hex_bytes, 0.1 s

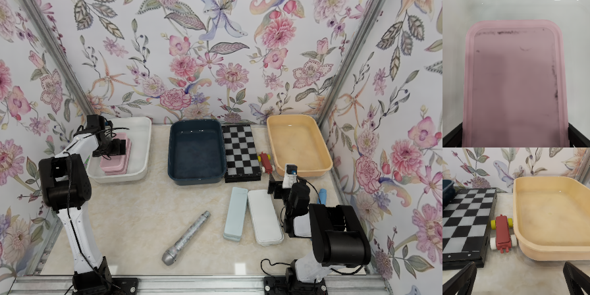R 252 789 512, 0 28 96, 100 -1 1, 94. L -471 819 665, -7 88 47, 99 2 13, 88. Camera 888, 1 77 64, 100 -1 0

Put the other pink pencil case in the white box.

8008008008008008000007EB7FD81F8008008007EC
